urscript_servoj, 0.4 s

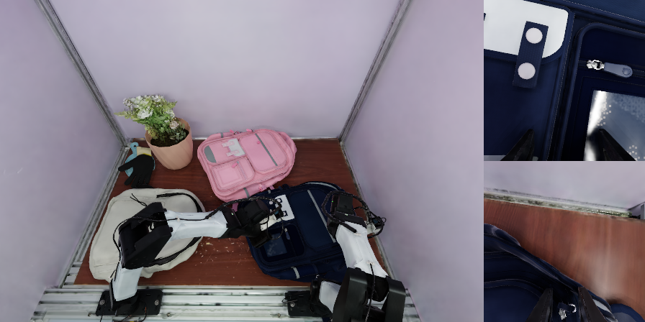R joints -15 66 34 -41 32 59, 186 -446 76, 9 -58 -81, -99 -17 1, 22. L joints -63 118 77 -15 1 4, 230 -144 46, 24 -52 -82, -92 -40 -1, 57. Camera -120 -71 876, 64 2 -77, 1 -100 -1
servoj([-0.2543, 1.1579, 0.5961, -0.7136, 0.5635, 1.0383]) # right
rq_move(190) # right
servoj([-1.0983, 2.0566, 1.3511, -0.2587, 0.0189, 0.0679]) # left
rq_move(87) # left

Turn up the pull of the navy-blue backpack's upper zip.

servoj([-0.3459, 1.2014, 0.6657, -0.7905, 0.3636, 0.9295]) # right
rq_move(188) # right
servoj([-1.1037, 2.0882, 1.3341, -0.2923, 0.0296, 0.0692]) # left
rq_move(89) # left
